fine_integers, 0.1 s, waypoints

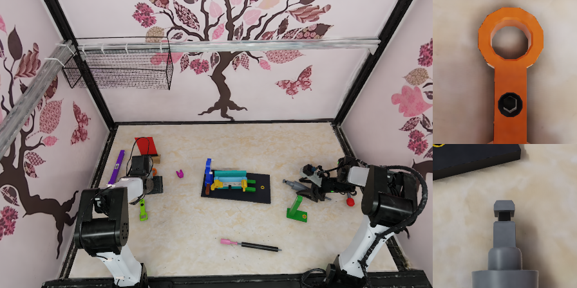R 358 -293 23, 32 70 -63, 91 -41 1, 59. L 385 324 14, 48 4 -88, 10 -100 0, 60. Camera -126 64 894, 64 -1 -77, -3 -100 0
35827,-29262,2336,-20886,-13555,-9955,5933,38481,32381,1386,-30174,-1446,-7773,5962

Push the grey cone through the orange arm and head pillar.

35981,-29133,1738,-20965,-13451,-9958,6014,39106,32391,1566,-30094,-1464,-7970,6041
